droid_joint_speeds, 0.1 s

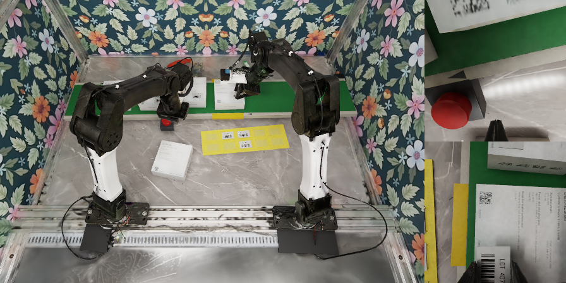R joints 18 125 111 -63 -23 -73, 433 -92 109, 6 45 -89, 99 6 9, 28. L joints -27 111 82 -58 -2 -17, 335 139 62, 7 1 -100, -20 -98 -2, 0. Camera -180 -17 838, 48 2 -88, 3 -100 -1

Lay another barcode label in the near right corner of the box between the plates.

[0.01, 0.07, -0.08, 0.14, -0.01, -0.03, 0.75, 0.25, 0.07, -0.09, 0.13, 0.01, 0.24, 1.00]
